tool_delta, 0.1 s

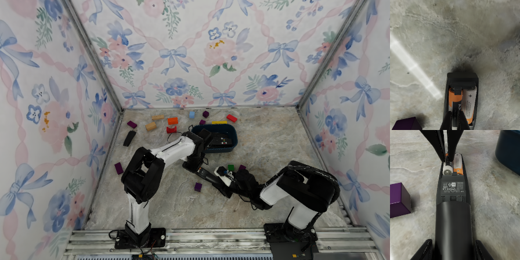R 86 863 349, -72 51 48, 55 0 83, 39. L -21 834 407, -1 100 6, 52 -5 85, 7. Camera 882, -2 80 61, 100 2 0

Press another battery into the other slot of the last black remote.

R500500500500500500461 L492501491499494502499
